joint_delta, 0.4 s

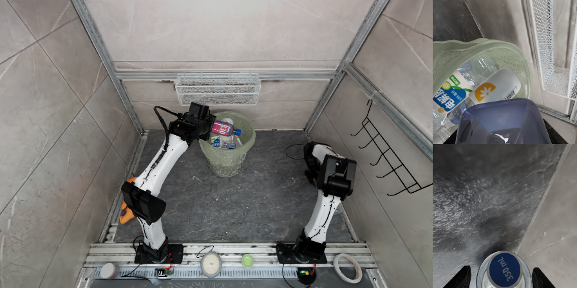R joints -16 125 91 -68 35 -14, 318 -500 43, -35 -49 -80, 12 -87 49, 57. L joints -27 104 116 -48 -5 -86, 462 88 344, 75 -29 -60, 51 -32 80, 60. Camera -114 57 902, 64 0 -77, 0 -100 0

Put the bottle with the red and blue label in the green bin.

R488509481553502489460 L497501514459515565516
